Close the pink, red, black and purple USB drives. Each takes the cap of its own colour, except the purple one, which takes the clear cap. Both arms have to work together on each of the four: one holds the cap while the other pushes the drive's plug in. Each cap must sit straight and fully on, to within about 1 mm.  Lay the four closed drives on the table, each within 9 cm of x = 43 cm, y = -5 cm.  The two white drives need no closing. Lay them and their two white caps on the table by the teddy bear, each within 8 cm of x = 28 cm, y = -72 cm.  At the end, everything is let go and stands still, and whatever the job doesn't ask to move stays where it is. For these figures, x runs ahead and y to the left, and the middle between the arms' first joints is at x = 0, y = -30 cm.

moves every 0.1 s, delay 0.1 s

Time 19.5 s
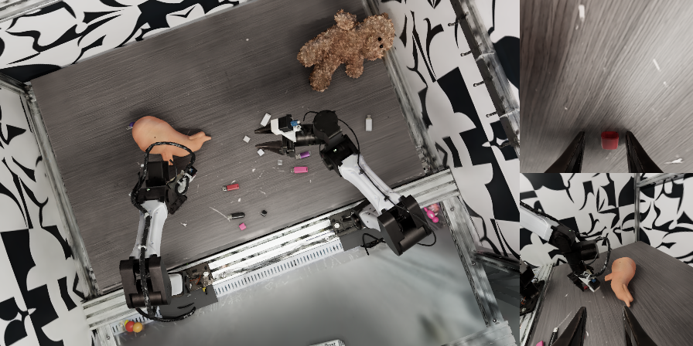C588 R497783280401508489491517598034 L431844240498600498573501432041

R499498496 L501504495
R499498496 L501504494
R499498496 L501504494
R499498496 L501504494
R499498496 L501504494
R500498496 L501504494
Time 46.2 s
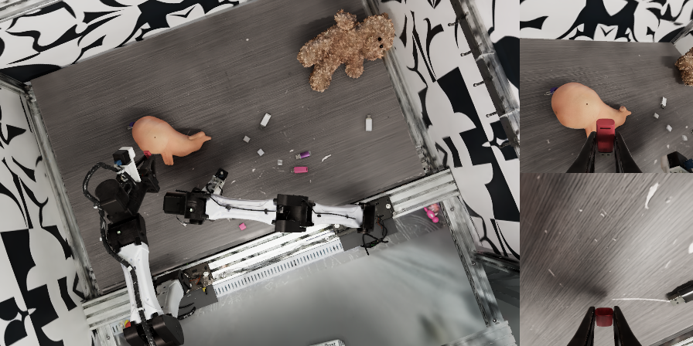C588 R459838235496600502588505453016 L424796266518557580596472498016

R466458524489478530500
R462448529491476537500
R461437527495473543500
R458431523498471547500
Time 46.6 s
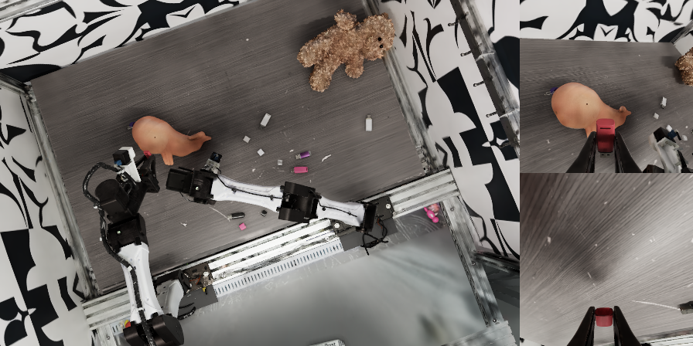C588 R455834246480598491593515465016 L424796266518557580596472498016

R462431521503470548500
R467432521507470548500
R474431520511470547500 L510495502503506501500
R478428522514471548500 L520490504506512501500
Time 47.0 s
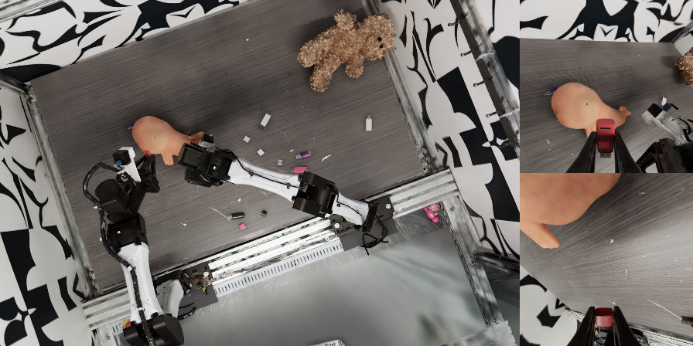C588 R451825255453587482588545486016 L424796266518557580596472498016

R483425521518471549500 L535482506512520502500
R488423519521472549500 L547475507516527503500
R494423515525473548500 L556471504520532504500
R499422513528474548500 L558470500522534505500
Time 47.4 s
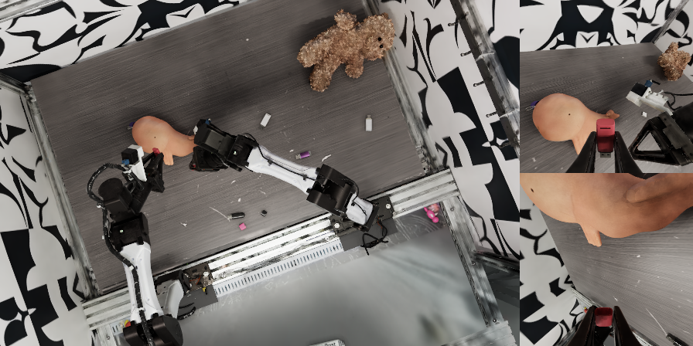C588 R452817264432570478570571509016 L433792268532550581594474479016

R505423509530474547500 L557470495523534505500
R509423508532475547500 L557471491523534505500
R513425504535476546500 L556473486524534505500
R517427500537477545500 L556475482524534505500
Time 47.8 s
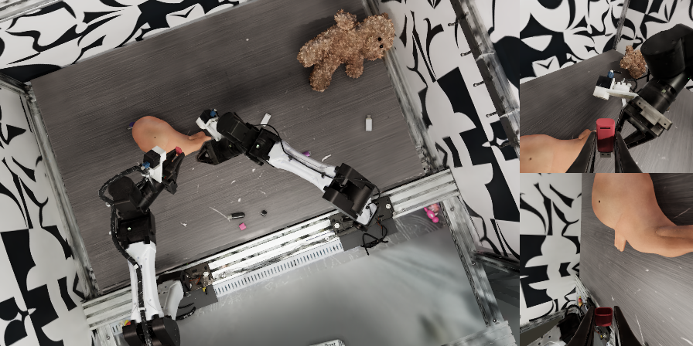C588 R457808270418552476542583536016 L449783268555535576583486446017

R521430495539478543500 L555477478524534504500
R525431492541479542500 L554480475524534504500
R529434489542480541500 L555484473524533503500
R532437486544481541500 L555487471524532503500
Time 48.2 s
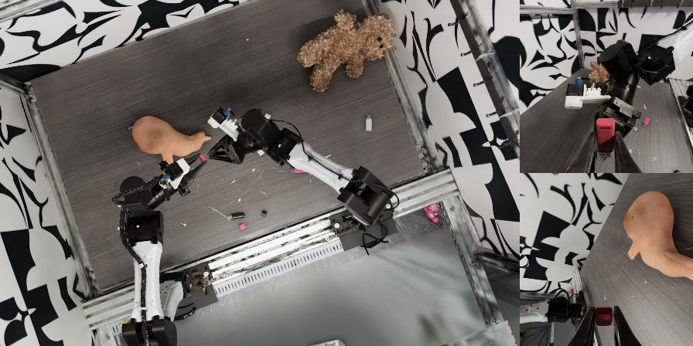C588 R466800271409534475512578562016 L465775264577521560561505421016

R533441482545482539500 L551493476520526502500
R535445478546482538500 L545500481516521501500
R535448473547483537500 L528506490509512501500
R537451470548484536500 L514510495504506501500
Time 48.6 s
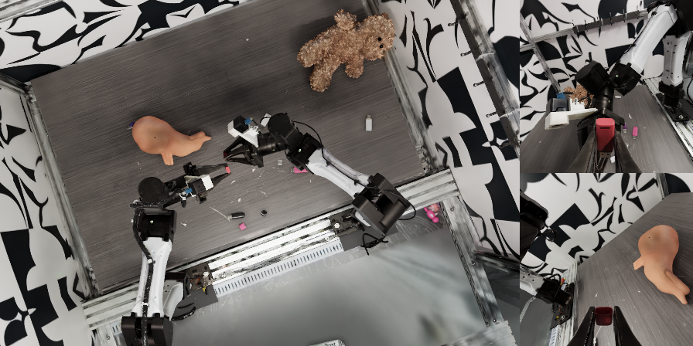C588 R477794269406518472486554583016 L481769258591511541537524410017

R529455469544486533500 L504511498
R521457469540487529500 L503512498
R511461476531489523500 L502513499
R507466482522492517500 L502513499497501500500
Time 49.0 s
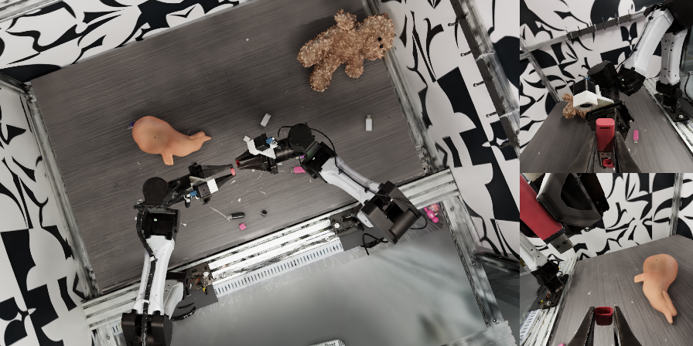C588 R485790264406507468470521593016 L482769258592510539535528410016

R505471487515493513500 L501514499497500500500
R505474488511494511500 L501514499496500501500
R505476488510494510500 L501515499496500501500
R505476489509495509500 L502515499495500501500
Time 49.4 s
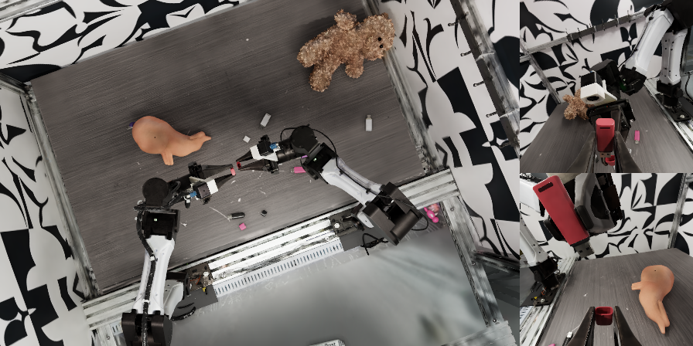C588 R486787263406504467467511594016 L483768258592509538534529411016

R505478489508495509500 L501514499495500501500
R505478489508495508500 L501514499495500501500
R505478489508495508500 L501515499495500501500
R505478489508495508500 L501514499495500500500
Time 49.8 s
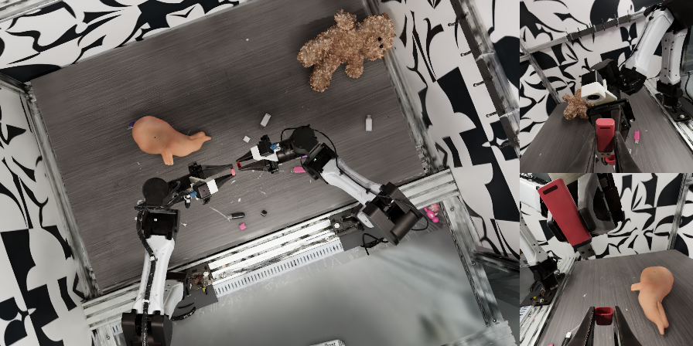C588 R486787263406504467467510594016 L483768258592509538534529411017

R505478489507495508500 L501514499495500500500
R505478489507495508500 L501514499495500500500
R505478489507495508500 L502514499495500501500
R505478489507495508500 L502515499495500501500
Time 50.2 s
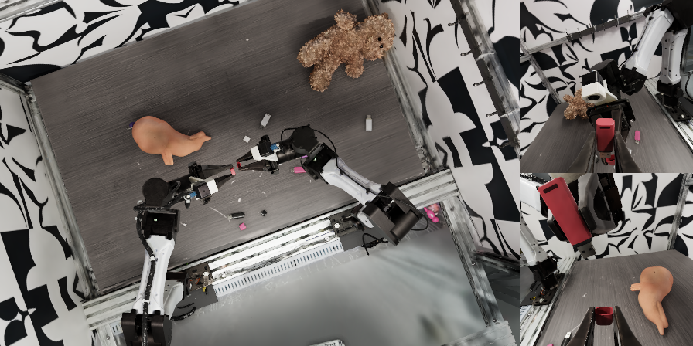C588 R486787263406504467467509594016 L483769258592509538534530411017

R505478489507495508500 L501513499496500501500
R505478489507495508500 L501512499496500500500
R504480491507495507500 L501512499496500500500
R503485493505496505500 L501511499496500500500
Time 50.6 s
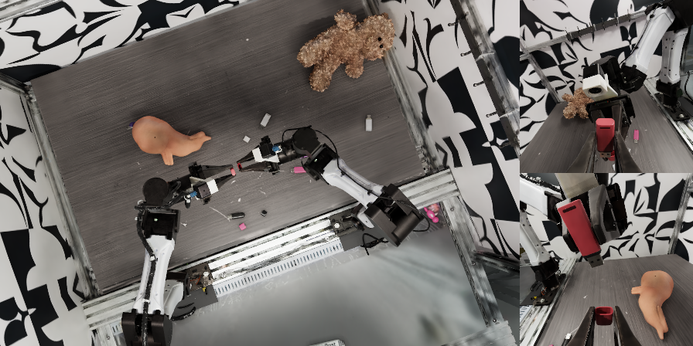C588 R487784262406502465465505593016 L483769258592510538534529411017

R501493496503498503500 L501509500497500500500
R500496499 L501509500497500500500
R499496500 L501509500497500501500
R499497500 L501509500496500501500
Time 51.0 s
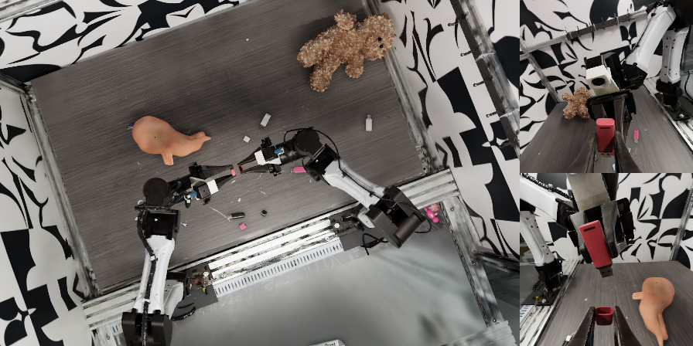C588 R487782261407500463463502593016 L483770258592510538534529411017

R499498500 L501510500496500500500
R499498500 L501509500496500500500
R499498500 L501509500497500500500
R499498500 L501509500497500500500
R499498500 L506510501496500500500
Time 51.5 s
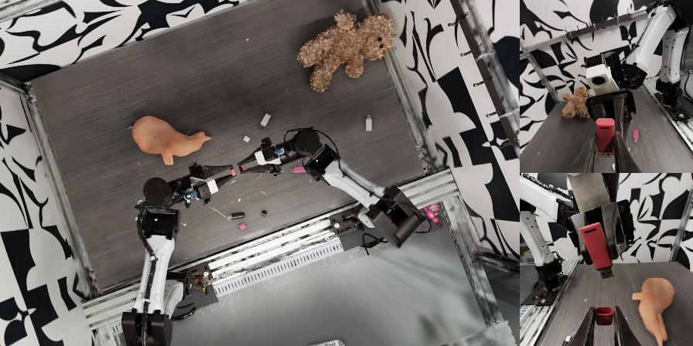C588 R487782261407500463463502593016 L483770258592510538534529411016

R499498500 L510512503496500500500
L514513504496500500500
L514513506496500500500
L510511506497499500500
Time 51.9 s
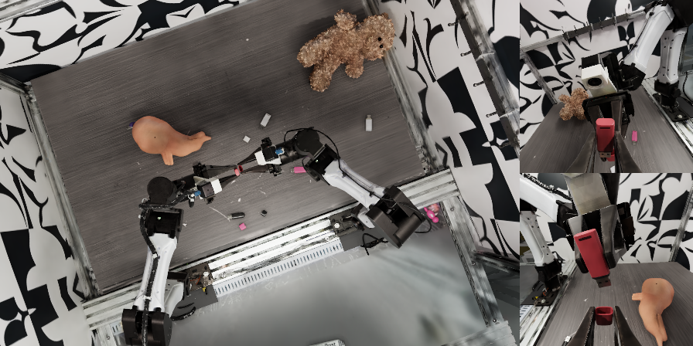C588 R487782261407500463463501593016 L485771258593510536533528410016

L505511505497498500500
L502510504498498500500
L501512502497498500500
L501516502497498500500
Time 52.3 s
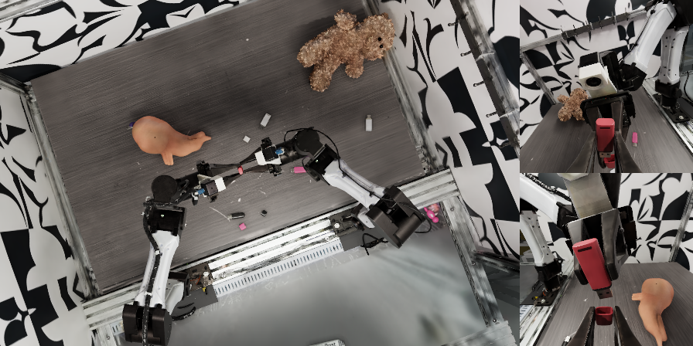C588 R487782261407500463463501593016 L487772259593509536532528410016

L501517502496498501500
L501517502497498501500
L501514502497498501500
L501512502
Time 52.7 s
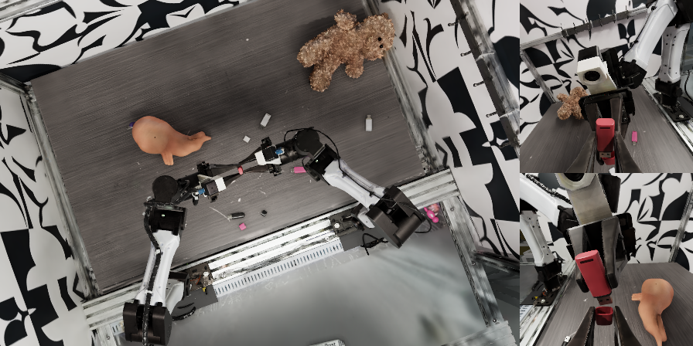C588 R487782261407500463463501593016 L487774259593510537533527410016

L501510502
L502510502
L502510502
L502510502
L502510501
L501510501
L501508501
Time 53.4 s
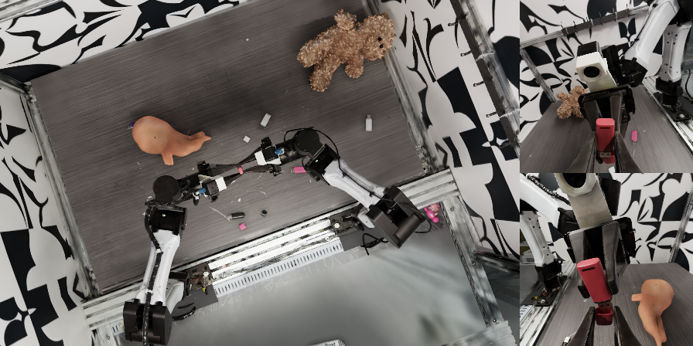C588 R487782261407499463463501593016 L487775259592510537533527410016

L501507501
L501508501
L501508501
L501508501
L501507501
L501507501
L501507501
L500507501
L500507500
L500507500
L500507500
L500507500
L500507500
L500507500
L500506500
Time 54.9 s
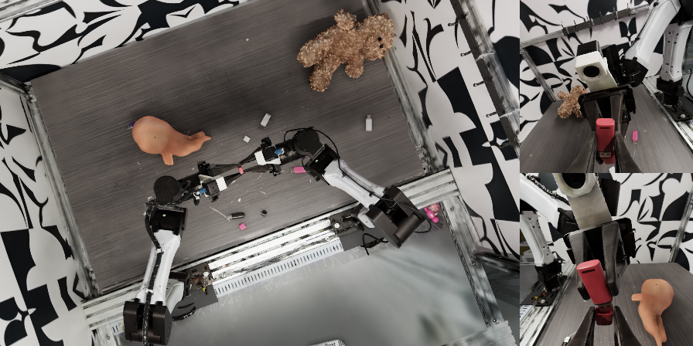C588 R487782261407500463463501593016 L487775259592510538534527410016

L500506500
L501505500
L501505500
L501506500
L502506499498501500500
L502507499
L503507499
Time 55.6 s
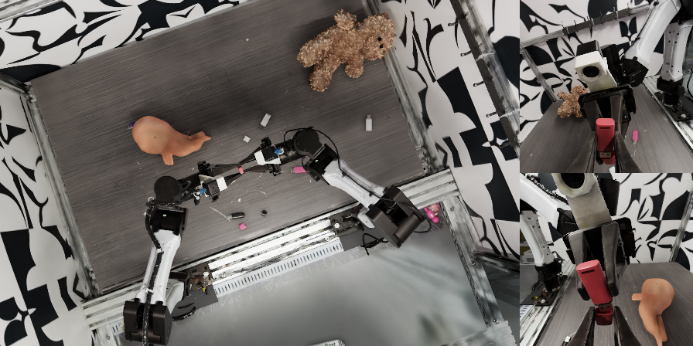C588 R487782261407500463463501593016 L487775259592510538534527410016

L503507498497501500500
L503506498
L503505498
L503505498497501500500
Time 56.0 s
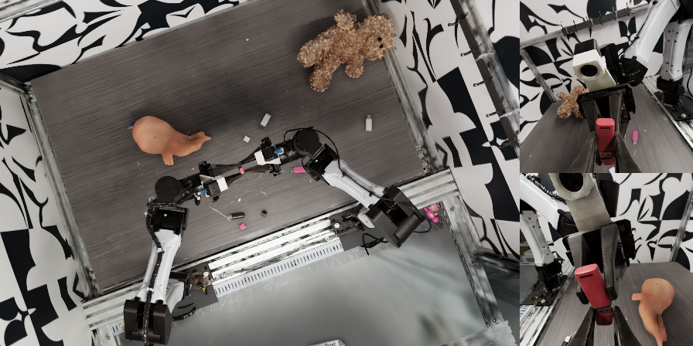C588 R487782261407500463463501593016 L488776259592510538534528410016

L502505499497501500500
L502505499497501500500
L503505499497501500500
L502505499497501500500
L502505499497501500500
L502505499497501500500
L503505498497501500500
L503505498497501500500
L502505499497501500500
L502505499497501500500
L502505499497501500500
L502505499497501500500
L502505499497501500500
L502505499497501500500
L503505497497501500500
L503504495497500500500
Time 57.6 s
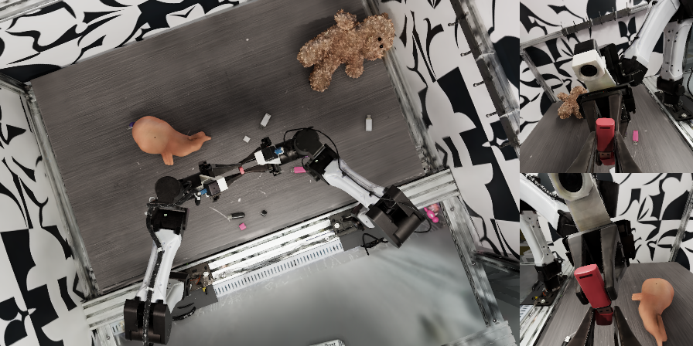C588 R487782261407500463463501593016 L488776259592510538534528410016

L503504494497500500500
L503504492497500500500
L503505493495500500500
L503505494494500499500
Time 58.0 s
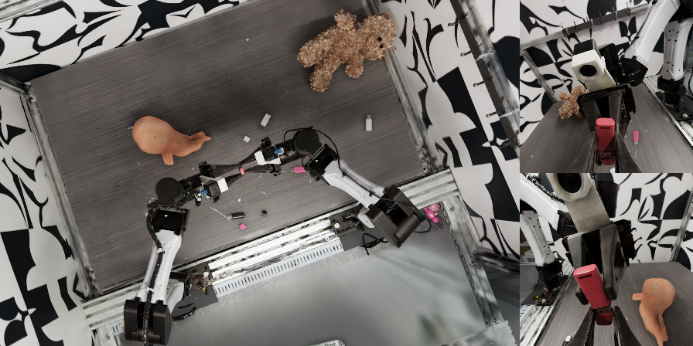C588 R487782260408500462462502592016 L488776259592509538534529411016

L502506495492501498500
L502507495491501497500
L501509497486501494500
L500511500482501491500
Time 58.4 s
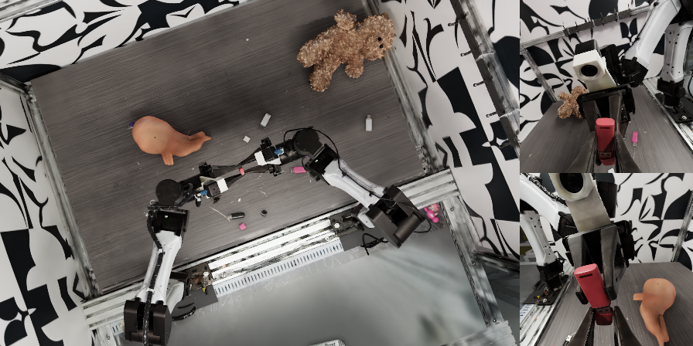C588 R487782260408500461461501592016 L488776258592508539536526410016

L499512502479502489500
L498514504477502488500
L498519504478502490500
L498523503480501493500
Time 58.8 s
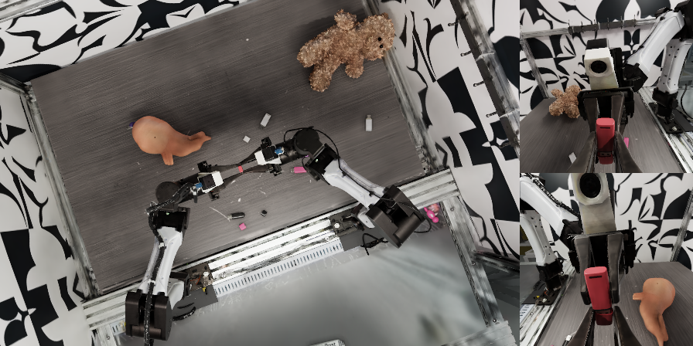C588 R487782261407500462462502592016 L487777259593503538537510408016

R500498498 L499520502484501496500
R500497498 L499523502485501497500
R500496498 L499526503485501498500
R500496498 L498528503485501498500
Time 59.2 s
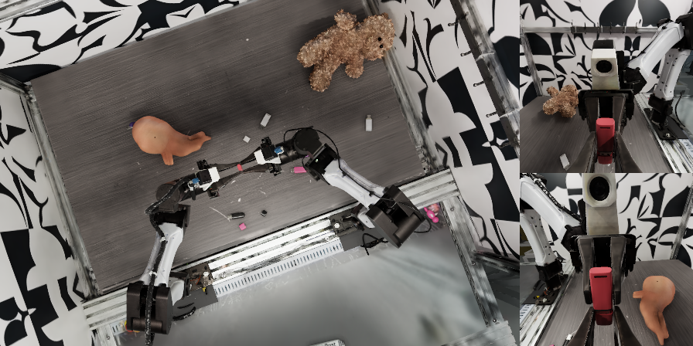C588 R487783261407501463463504593016 L487778260593500537537502407016

R500494498502499502500 L499527503486501499500
R500493498503499503500 L499528502485501499500
R500491497503498504500 L498529503484500499500
R500491497504498504500 L498531503484500499500
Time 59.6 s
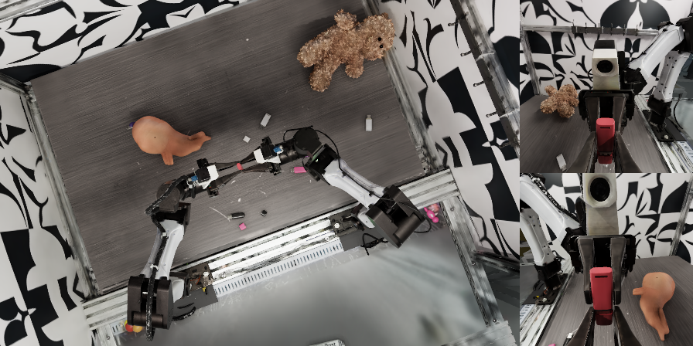C588 R487784261407502464464506593016 L487780260593498536536499407016

R500490497504498504500 L498533504483500499500
R500489497504498505500 L498532503484500500500
R500488496505498505500 L498530503484500501500
R500487496505498506500 L498529502485500501500
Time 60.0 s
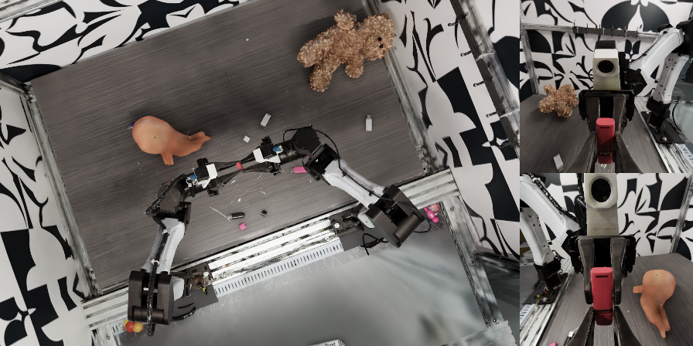C588 R487786262407503464465508593016 L487781261593497536536496407016

R500486496505498506500 L498528502485500502500
R500486496505498506500 L499528502485500502500
R500486496506498506500 L498528502485500502500
R500486496506498506500 L498528502485500502500
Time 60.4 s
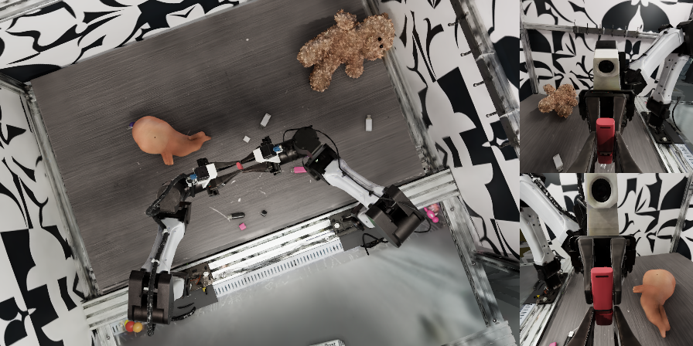C588 R487786262407503464465508593016 L487781261593497536536495407016

R500486496505497506500 L499528502485500502500
R500486496505497506500 L498530503484501502500
R500486496505497506500 L498532504482501502500
R500486496506497506500 L498534504481502502500
R500485495506497506500 L498535505480502502500
R500484495506497507500 L499534503483502504500
R500483495506497507500 L500533500487502506500
R500482495506497507500 L501532498490501507500
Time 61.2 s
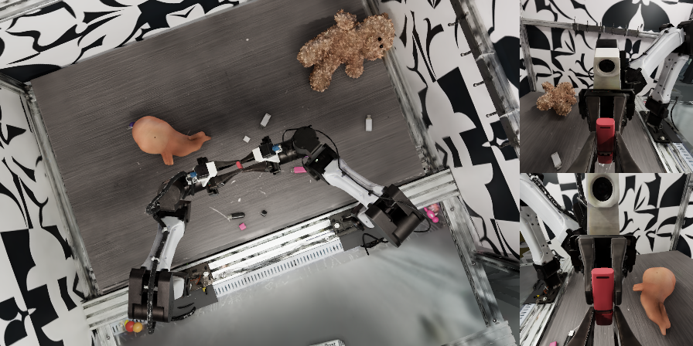C588 R487787262406504465465509593016 L487782261594498535535493407016

R500481494507497508500 L502531496492501508500
R500480494507497508500 L501530497490501506500
R500480495507497508500 L500530499486501504500
R500480495507497508500 L500530500484502502500
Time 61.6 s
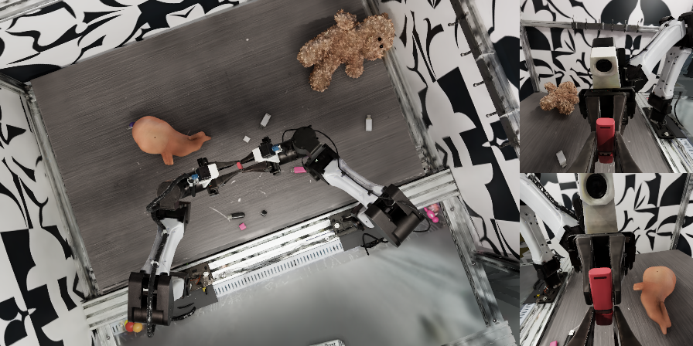C588 R487787262406504465465510593016 L487782261593500536536498407016

R500480495507497508500 L499530502482502501500
R500480495507497508500 L500530501482502501500
R500480495507497508500 L500530501483501501500
R500480495507497508500 L500530501483501501500
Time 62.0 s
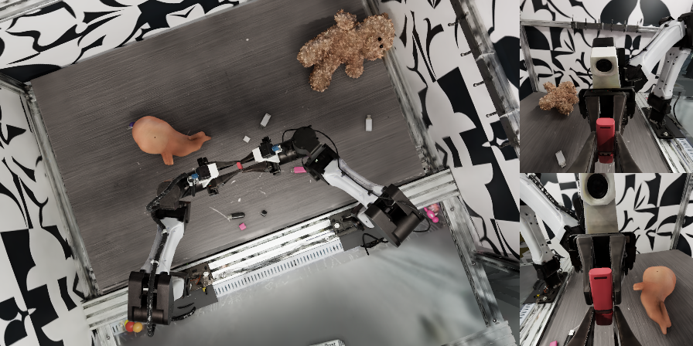C588 R487787262406504465466510593016 L487782261594500535535498406016

R500480495507497508500 L500530501484501501500
R500480495507497508500 L500530501484501502500
R500480495507497508500 L500530501484501502500
R500480495507497508500 L499530501484501502500
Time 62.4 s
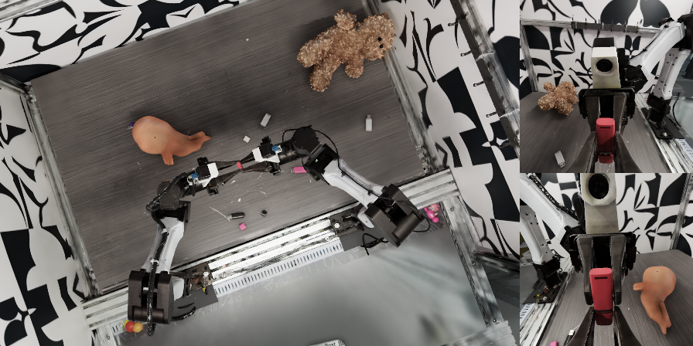C588 R487787262406504465466510593016 L487782261594499535535497406016

R500480495507497508500 L500530501484501502500
R500480495507497508500 L499532502482501501500
R500481495507497508500 L499535503479501499500
R501482495506497507500 L498538504476502498500
R501483495506497506500 L498541505474502498500
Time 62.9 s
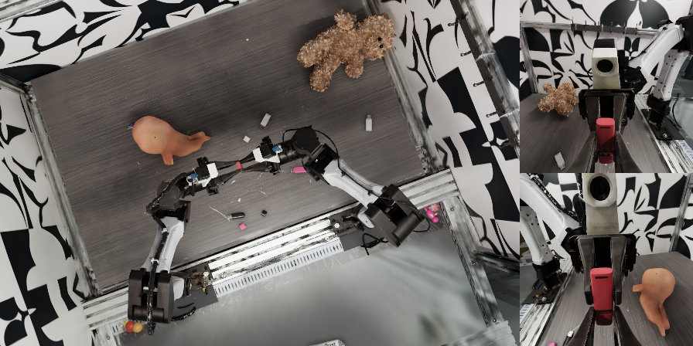C588 R487786262406503465465508593016 L487782261594498534534497406016

R500484495506497506500 L499541502478501501500
R500484495506497506500 L500540500481500504500
R500484495506497506500 L501540499484500506500
R500484495506497506500 L501540497486500508500
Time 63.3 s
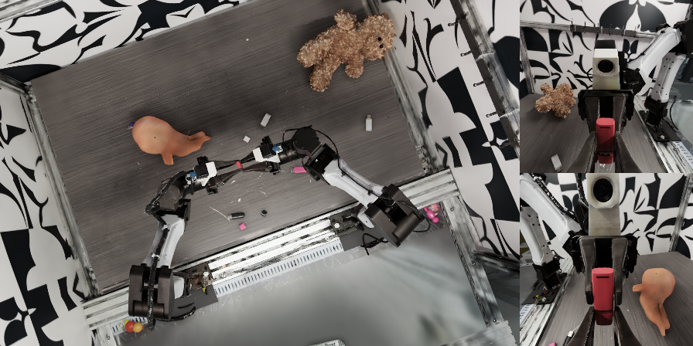C588 R487786262406503465465508593016 L487782261594497534533495406017

R500484495506497506500 L501540498484500506500
R500484496505497506500 L500540500481501504500
R500486497505498505500 L499541502478501502500
R500487497504498505500 L499542503476501501500
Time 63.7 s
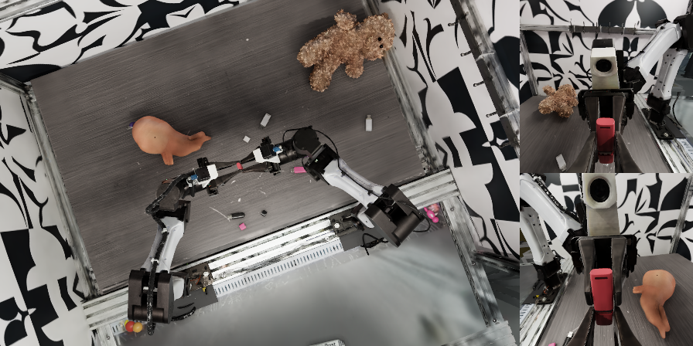C588 R487786262407503464465507593016 L487781261594498534534500406016

R500487497504498505500 L499542503476501501500
R500487497504498505500 L499542503476501501500
R500488497504498504500 L499542503477501501500
R500488497504498504500 L499543503477501502500
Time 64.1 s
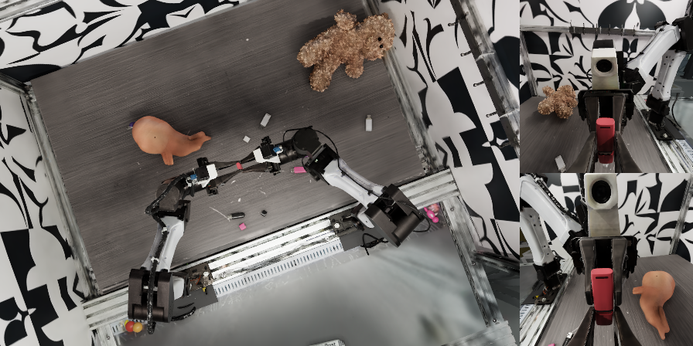C588 R487785262407502464465506593016 L487781261594497534534499406016

R500489497504498504500 L499542503477500502500
R500489497504498504500 L500543503477500502500
R500489497504498504500 L500543503477500502500
R500489497504498504500 L500544503477500503500
R500489497503498504500 L499546504475500503500
R500489497503498504500 L499548505473500503500
R500489497504498504500 L499550505471500503500
R500489497504498504500 L499552506469499503500
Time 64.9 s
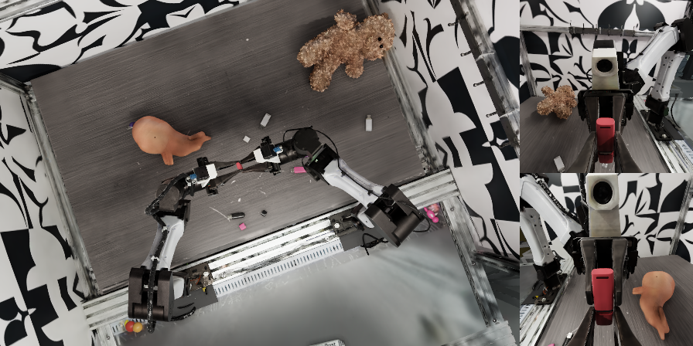C588 R487785262407502464465506593017 L487781261594497533533498406016

R500489497504498504500 L500552504472499505500
R500489496504498504500 L501551501475499506500
R500489496504498504500 L501551500479499508500
R500489496504498504500 L502550498482499509500
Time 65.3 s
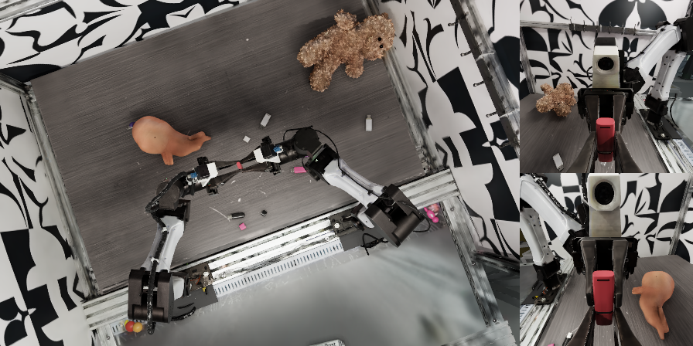C588 R487785262407502464465506593017 L487781261594499534533497406017

R500489496503498504500 L501549499480500507500
R500489497503498503500 L500549501477500505500
R500490497502499503500 L500550503475500503500
R500491497502498503500 L499549504474500502500
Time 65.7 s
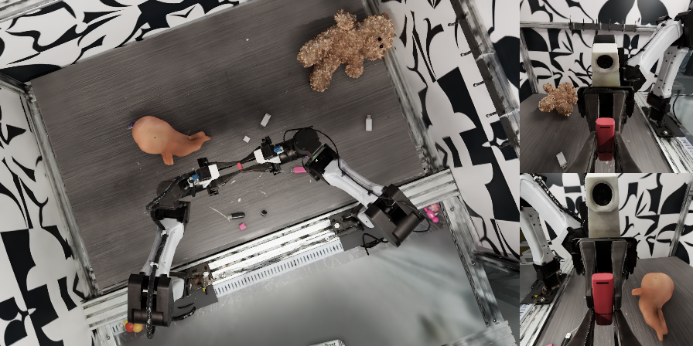C588 R487785262407502464464504593017 L487781261594500534534500406016

R500490497502499503500 L499548503474500501500
R500491497502499503500 L499547502475500502500
R500491497502499503500 L499546502475500502500
R500491497502499503500 L499547502476500502500
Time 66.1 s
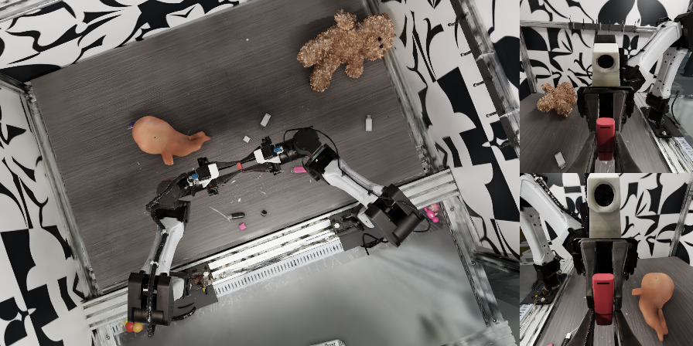C588 R487785262407502464464505593017 L487781261594500534534499406016

R500491497502499503500 L499546502476500502500
R500491497502499503500 L499546502476500503500
R500491497502499503500 L499546502476499503500
R500491497503499503500 L499546502476499503500
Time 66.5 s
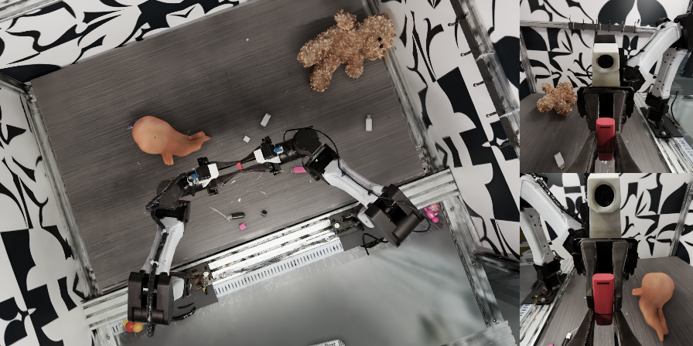C588 R487785262407502464464505593017 L487781261594500534533498406016

R500491497503499503500 L499548502476500503500
R500491497502499503500 L499548503475500503500
R500491497502499503500 L500537501480499503500
R500491497503499503500 L500525499485499504500
R500491497502499503500 L500517499489498504500
R500492498502499502500 L500509498493498504500
R500494499 L500501498497498504500
R500497500 L501494499500498504500
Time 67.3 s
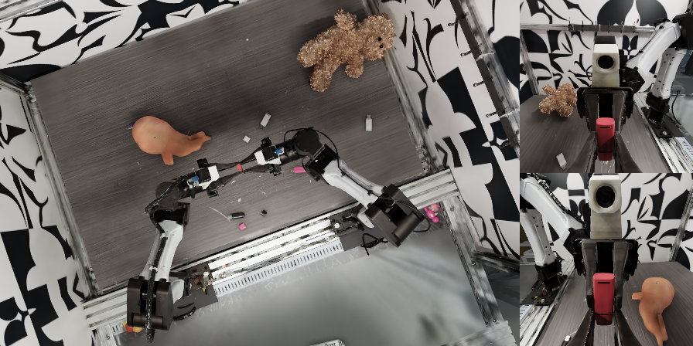C588 R487783261407499462462501593017 L487779260594500534534501406017

R500501502498501498518 L500499500498498503500
R500507503497502496518 L500505502496499503500
R499513505495502494512 L500510503494499502500
R497516508493504493500 L500513502492500502500
